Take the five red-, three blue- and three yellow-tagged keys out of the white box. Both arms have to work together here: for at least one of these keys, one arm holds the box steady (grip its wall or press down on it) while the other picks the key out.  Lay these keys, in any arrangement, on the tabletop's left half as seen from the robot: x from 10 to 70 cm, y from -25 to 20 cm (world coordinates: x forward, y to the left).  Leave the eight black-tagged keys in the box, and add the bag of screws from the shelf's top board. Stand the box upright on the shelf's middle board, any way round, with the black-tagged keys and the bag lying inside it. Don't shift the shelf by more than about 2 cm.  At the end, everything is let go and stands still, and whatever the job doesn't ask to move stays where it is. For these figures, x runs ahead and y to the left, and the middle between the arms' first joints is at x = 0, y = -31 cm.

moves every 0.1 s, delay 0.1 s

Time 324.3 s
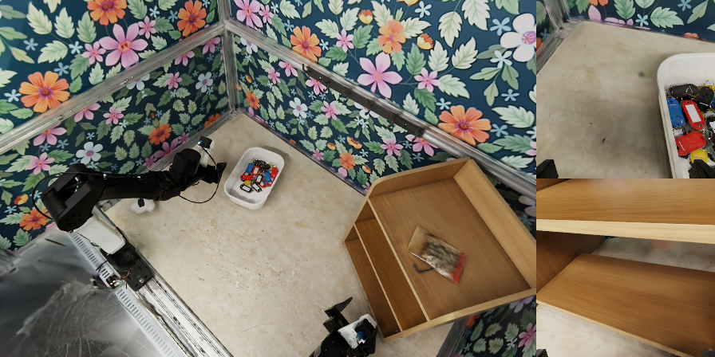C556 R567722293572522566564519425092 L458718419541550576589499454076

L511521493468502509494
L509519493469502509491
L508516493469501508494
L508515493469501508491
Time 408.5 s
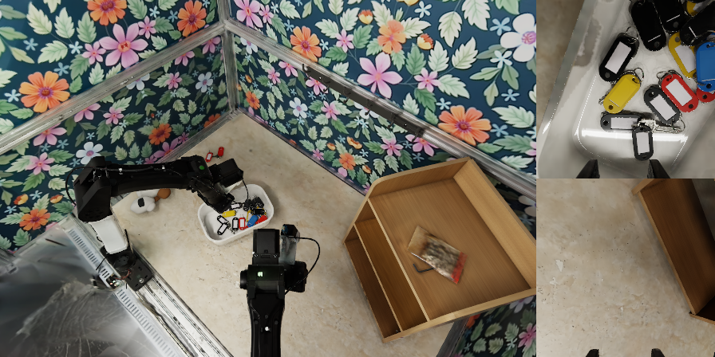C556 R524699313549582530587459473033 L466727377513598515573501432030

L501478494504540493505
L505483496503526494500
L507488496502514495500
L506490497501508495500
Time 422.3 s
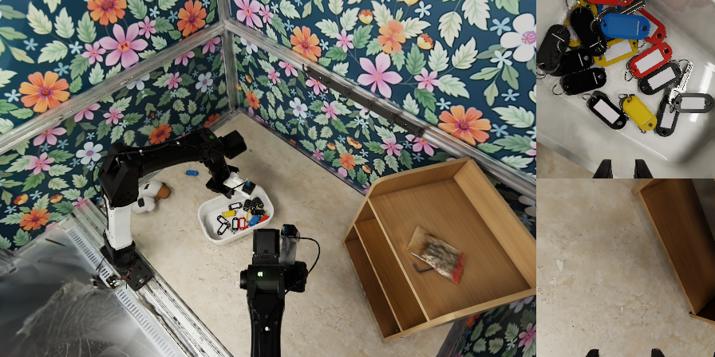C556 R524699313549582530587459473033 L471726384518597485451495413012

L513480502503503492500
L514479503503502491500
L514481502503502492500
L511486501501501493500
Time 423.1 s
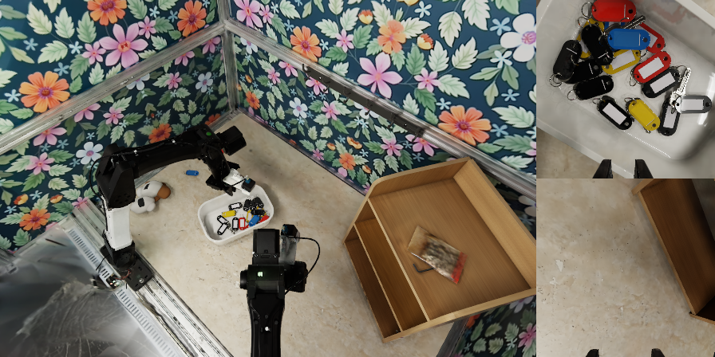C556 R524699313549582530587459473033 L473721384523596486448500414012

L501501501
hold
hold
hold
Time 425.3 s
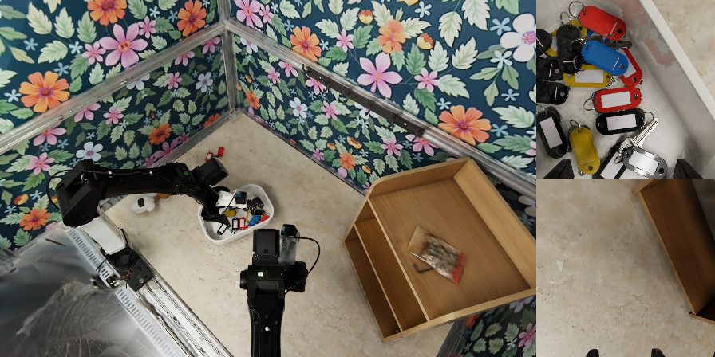C556 R524699313549582530587459473033 L471731370545589495490500400058

L499503502
L499503501
L498504501
L498504501
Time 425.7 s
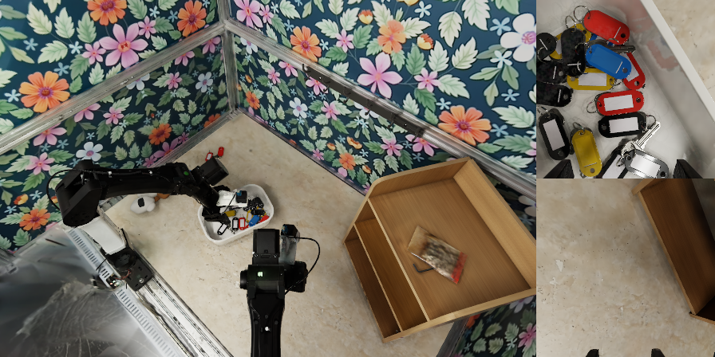C556 R524699313549582530587459473033 L472731370546589496491500400058

L498503500
L498502500
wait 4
L506514501
L514525502
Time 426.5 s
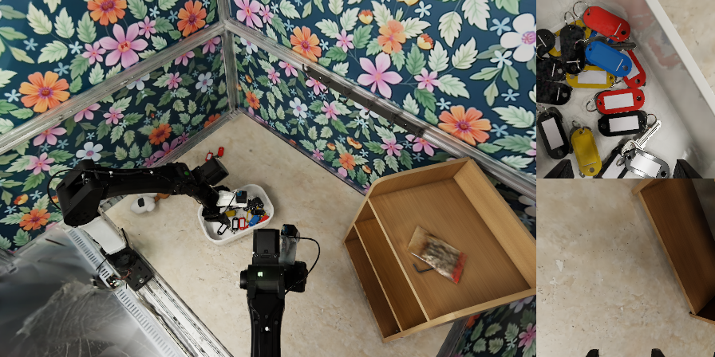C556 R524699313549582530587459473033 L472732371546589495492499400058

L516528502
L517525502
L519517501503501497500
L520514500503501497500
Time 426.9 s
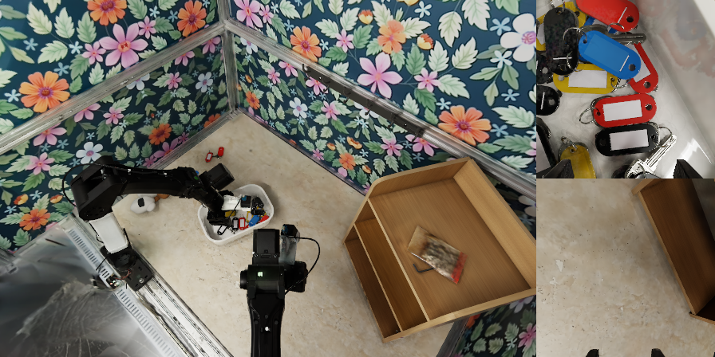C556 R524699313549582530587459473033 L474742372543590495492498400058

L517513499502501497500
L515511499
L512507499
L511506498
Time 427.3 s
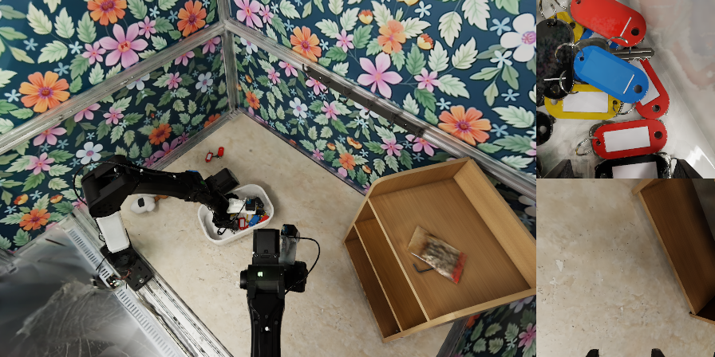C556 R524699313549582530587459473033 L477747372544590495492499400058

L510505497
L509507497
L509507497
L508507497
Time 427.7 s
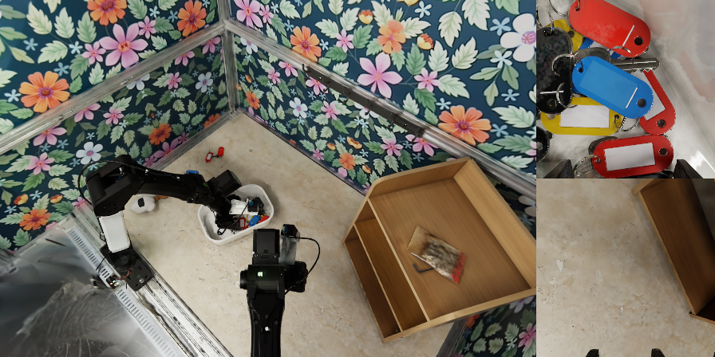C556 R524699313549582530587459473033 L479749372545589496492500400058

L507504497
L505503497
L504502496
L503502496
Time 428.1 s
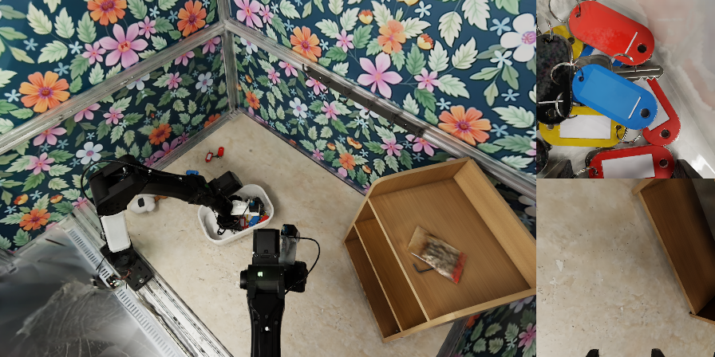C556 R524699313549582530587459473033 L480750372546589496492500400058

L503502496
L502502496
L501502497
L500502498
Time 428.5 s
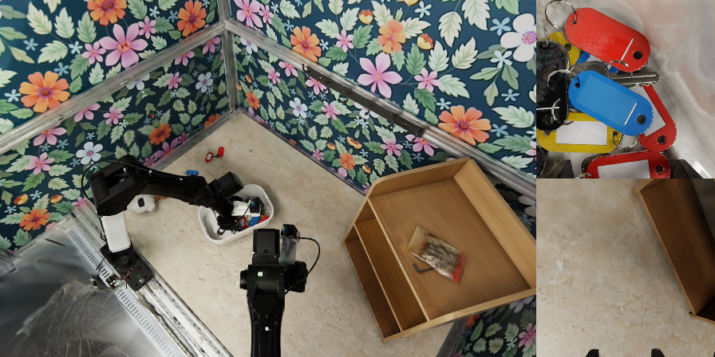C556 R524699313549582530587459473033 L481750372546589496491501400058

L499502499
L498502499
L498502499500500501495
L498502499500500501495
L498502500500500501495
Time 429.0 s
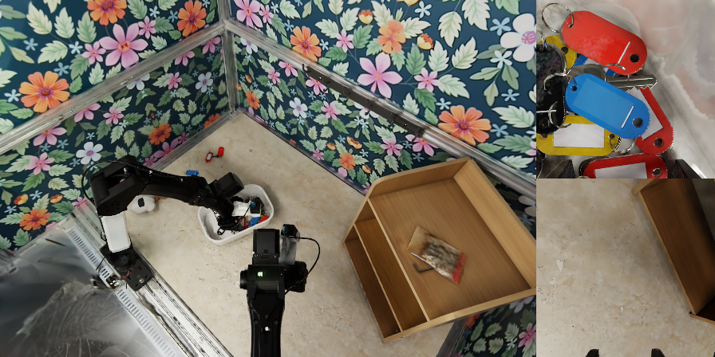C556 R524699313549582530587459473033 L482750371546589496491500400056

L498502501500499501495
L498502501500499501495
L498502501500500501495
L498502501500500501495
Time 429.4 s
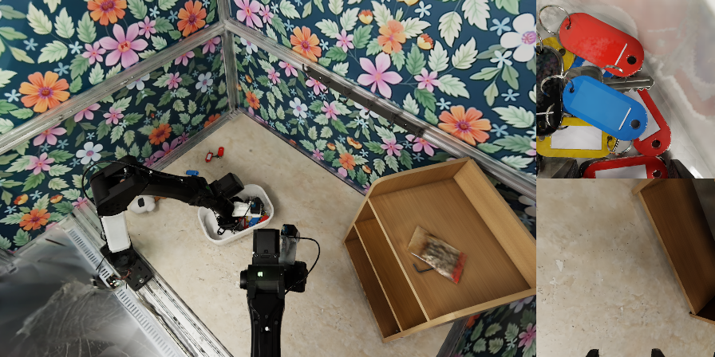C556 R524699313549582530587459473033 L482750371546589496491500400051

L498502501500500501495
L498502501499500501508
L498502501
L495487501
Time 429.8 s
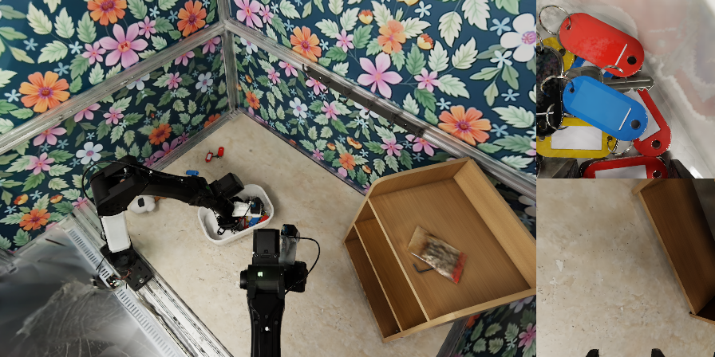C556 R524699313549582530587459473033 L482750371546589496491500400051

L491472501
L485452503500499503500
L482432505501500502500
L481414519503500508500
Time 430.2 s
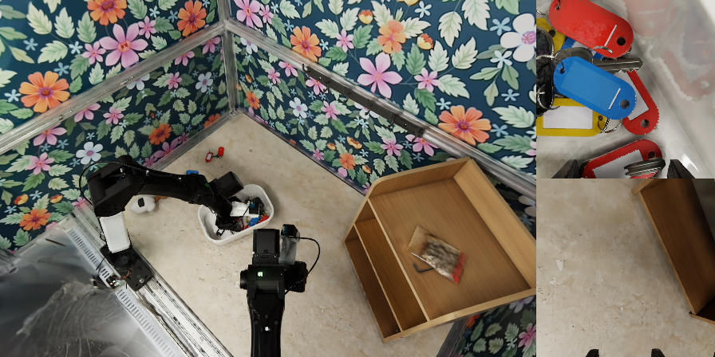C556 R524699313549582530587459473033 L478746370541591494491497400051

L477409530504500516500
L477437522503500516500
L473472507500501514500
L470503493496502513508
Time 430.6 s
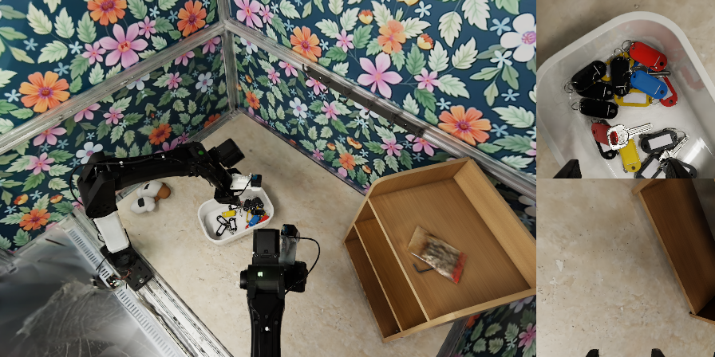C556 R524699313549582530587459473033 L479720380537593501493504400049

L478505493496501509500
L500500500500500500500
L500500500500500500508
hold
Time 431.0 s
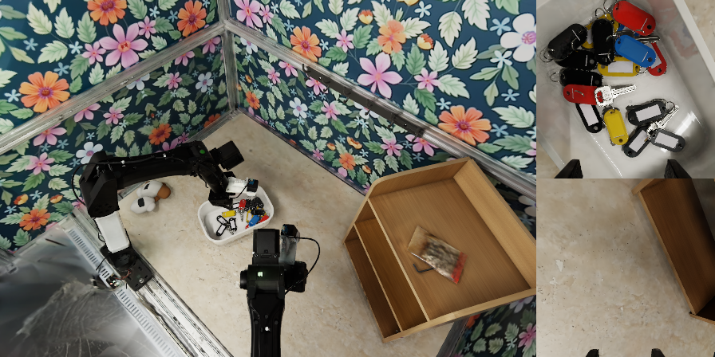C556 R524699313549582530587459473033 L474723377527596497491500400048

L501498501
L502497501500500498508
L502496501
L502496500
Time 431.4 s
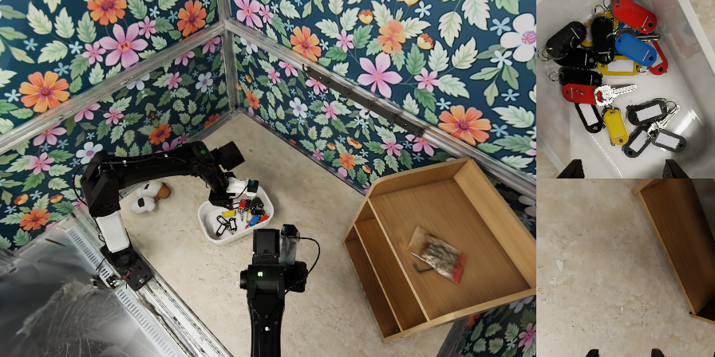C556 R524699313549582530587459473033 L474723377526597497491499400046

L502496500501500498508
L502496500
L502496500
L502496501500500498508
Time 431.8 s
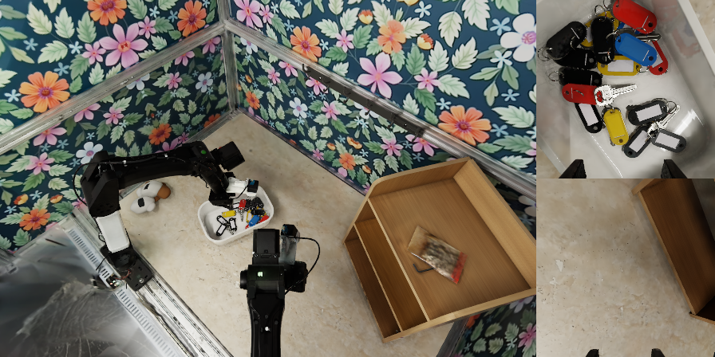C556 R524699313549582530587459473033 L474723377526597497491499400044

L504499502501486497500
L506502503501472497500
L506503505502460496508
L509500507503454495500
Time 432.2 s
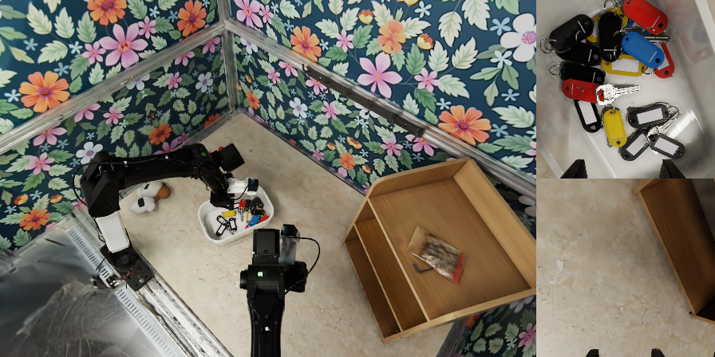C556 R524699313549582530587459473033 L473726378525597500505499400042

L510498510505451494500
L510498512505448494508
L508500513505447494500
L507502513505447494500
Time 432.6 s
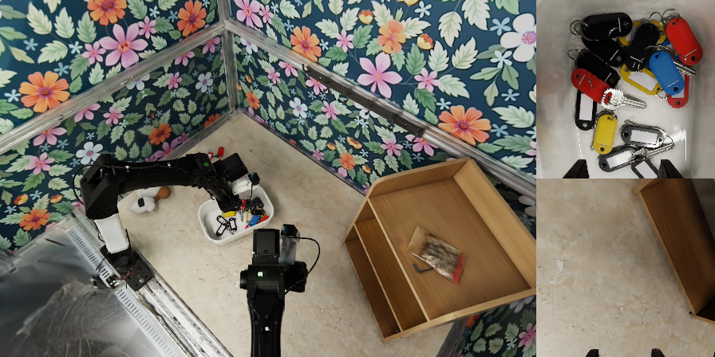C556 R524699313549582530587459473033 L476727378524596513547500412040

L506505513504446495508
L505509513504446497500
L506508513504446497500
L505505513504446497508
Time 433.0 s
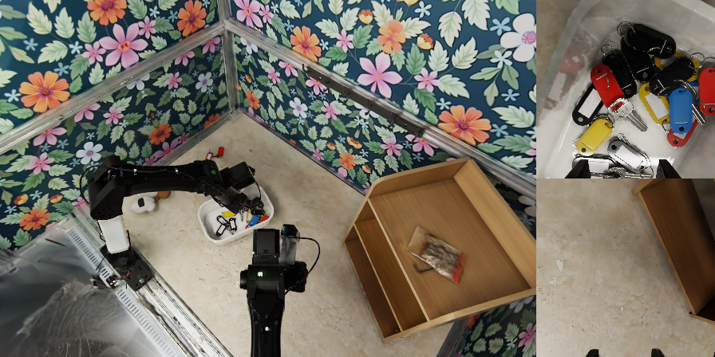C556 R524699313549582530587459473033 L478730380517595526583500444038

L501501511504460498500
L497499509504475499500
L494498506504486501508
L495498504503492502500
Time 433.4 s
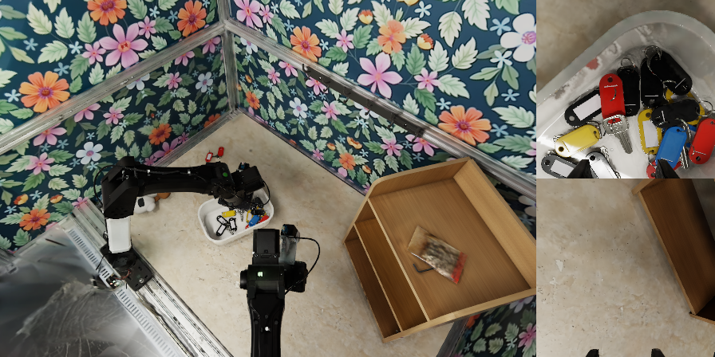C556 R524699313549582530587459473033 L480731383510594532597498476037

L496498504503496502500
L497498503503497502508
L499498503503499502500
L500499502
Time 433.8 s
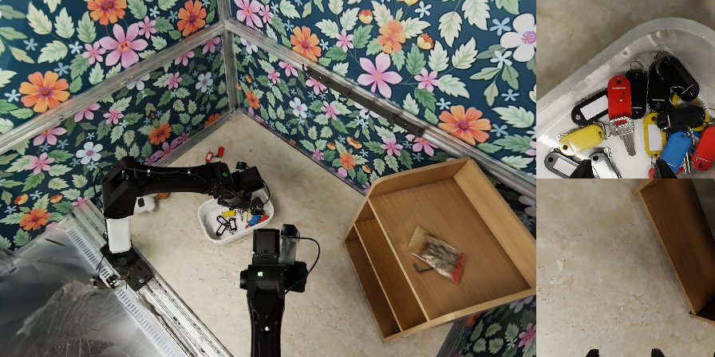C556 R524699313549582530587459473033 L479731383508594534598498481035

hold
hold
hold
hold
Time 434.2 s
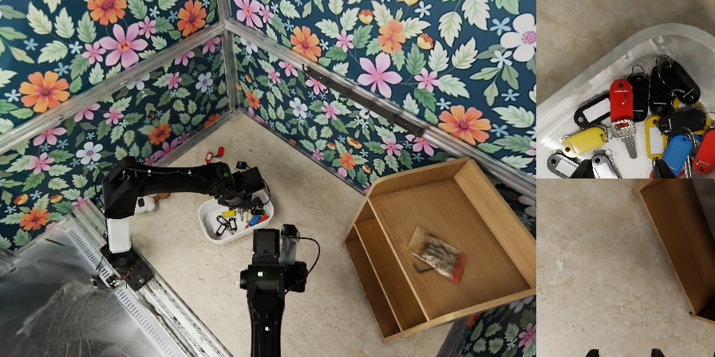C556 R524699313549582530587459473033 L479731384507593535598500481034

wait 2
L499514503
L498526507499500500500
L496531507
L498532508
L500527511
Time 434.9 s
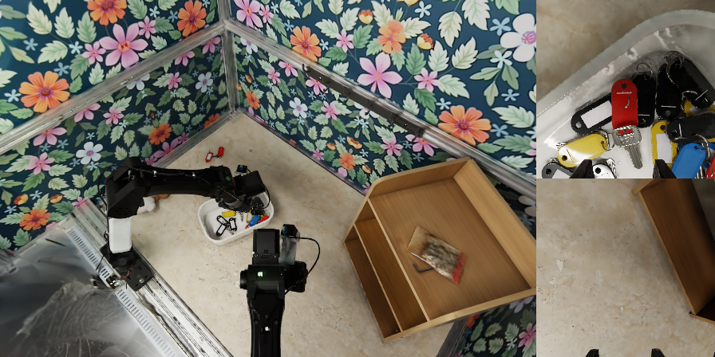C556 R524699313549582530587459473033 L478737384505594535598502481034

L503523511
L502521509
L501518507
L500515506
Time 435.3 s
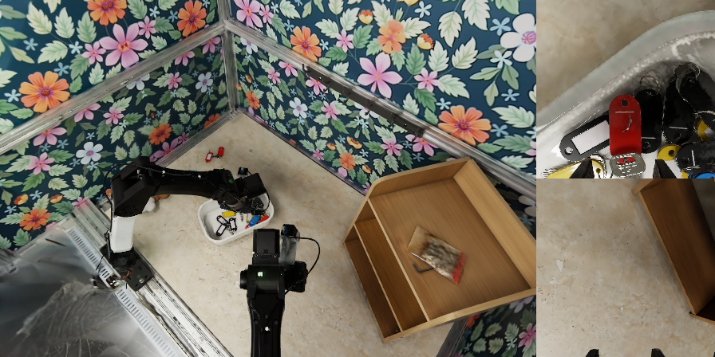C556 R524699313549582530587459473033 L479743386505593535598502481034

L500514506
L499514505
L498515505
L497515504
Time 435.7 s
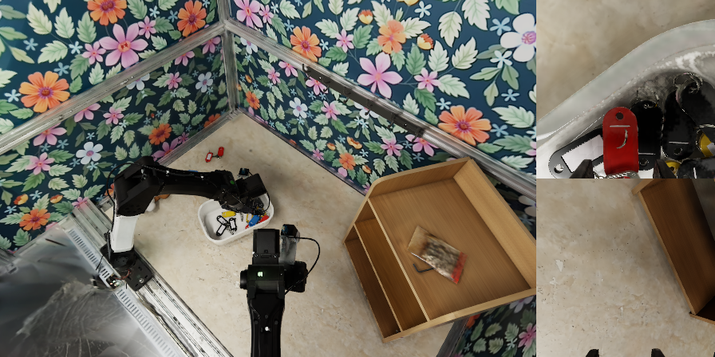C556 R524699313549582530587459473033 L480746388506593536598501481034

L497512503
L497510502
L497507501
L497507501
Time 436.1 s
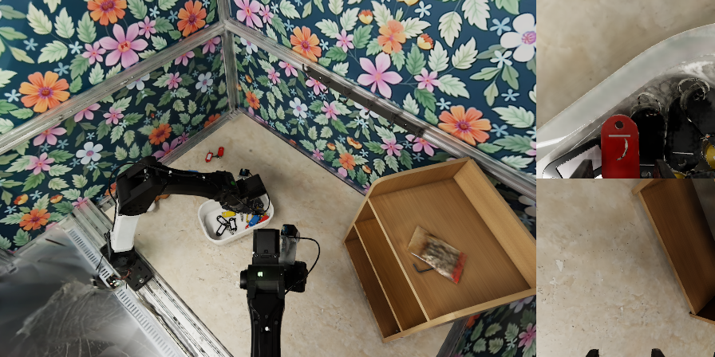C556 R524699313549582530587459473033 L480747389506593536598501481034

L496507501
L496507501
L497506500
L499504499
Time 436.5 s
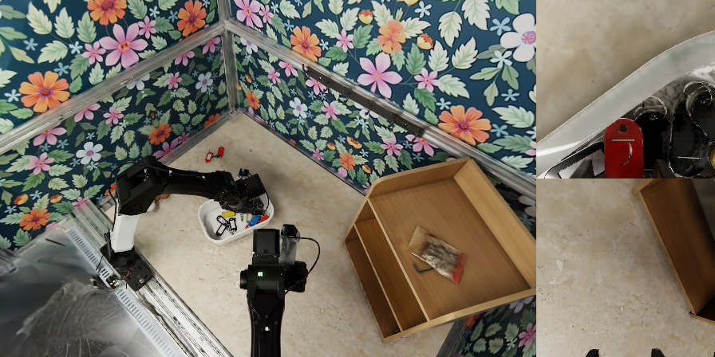C556 R524699313549582530587459473033 L479748389506593536598501481034

L500503499
L500503499
L500502499
L500502499
L500502499499500500490
L500502499
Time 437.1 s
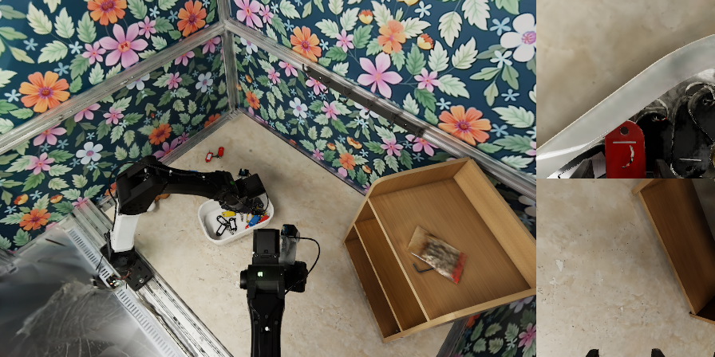C556 R524699313549582530587459473033 L479748389506593535598501481032

L500502498499500500484
L500502498499500500489
L500502498499500500492
L500502498499500500492
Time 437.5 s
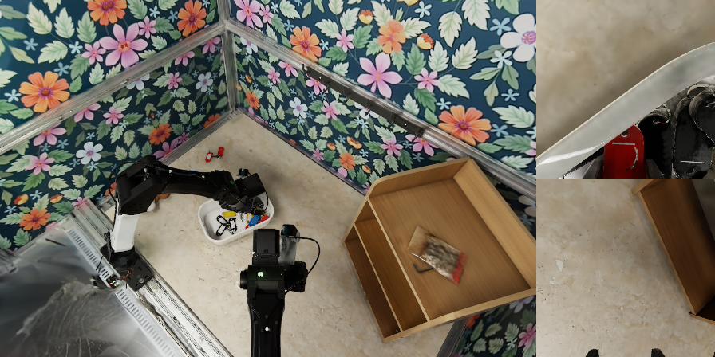C556 R524699313549582530587459473033 L479749389506593535598500481022

L500502498499500500492
L500501499
L500501498
L499489497
L499477495
L498460491
L498443487
L501429477500500499490
L506421466501500497490
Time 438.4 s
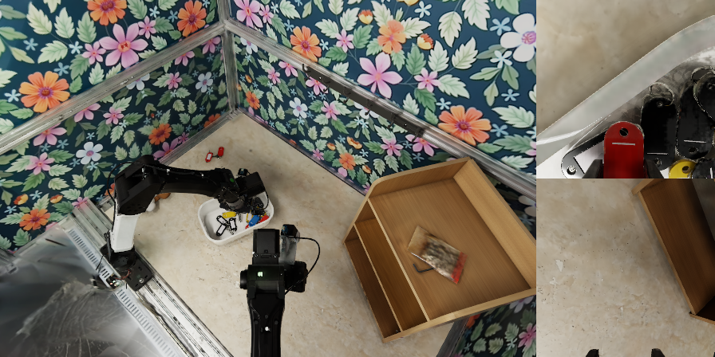C556 R524699313549582530587459473033 L478744387504595531598502481022

L508427451499499498490
L504436442496498500490
L496455459497497502490
L490468480499496502490
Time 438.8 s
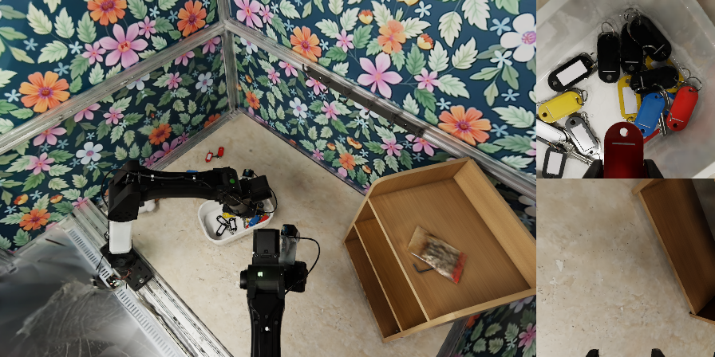C556 R524699313549582530587459473033 L484728371508596527597499477022

L487478496501496501490
L490478503502496500490
L494478505503497498490
L496478505503498498490
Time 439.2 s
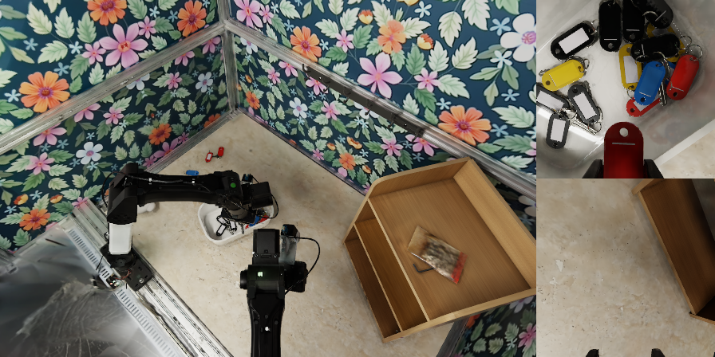C556 R524699313549582530587459473033 L482727367504597525598502479022

L498478505504498497490
L500481505504499497490
L499489505503499498490
L499497503
